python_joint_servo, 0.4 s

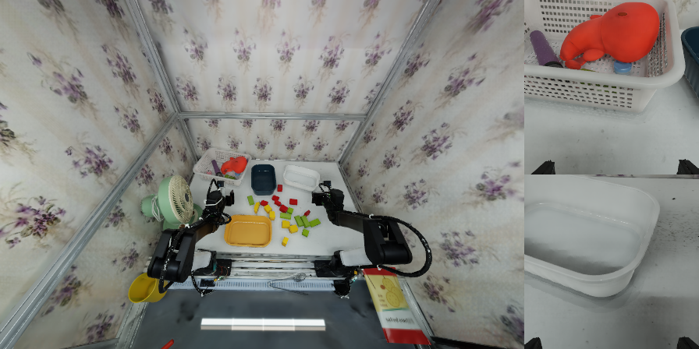R joints 0 82 26 27 0 -1, 380 -289 94, 88 4 -47, 5 -100 0, 76. L joints -9 73 20 31 -3 -2, 360 267 127, 93 -5 -35, -6 -100 -1, 70. Camera -148 66 854, 66 -1 -75, 1 -100 2
right.servo_j([0.007, 1.439, 0.456, 0.469, -0.007, -0.020])
right.gripper.move(0.076)
left.servo_j([-0.149, 1.272, 0.357, 0.540, -0.061, -0.029])
left.gripper.move(0.070)

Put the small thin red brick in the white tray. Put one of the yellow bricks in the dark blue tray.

right.servo_j([0.078, 1.327, 0.729, -0.198, 0.068, 0.295])
right.gripper.move(0.046)
left.servo_j([-0.367, 1.259, 0.647, -0.068, -0.226, -0.134])
left.gripper.move(0.038)
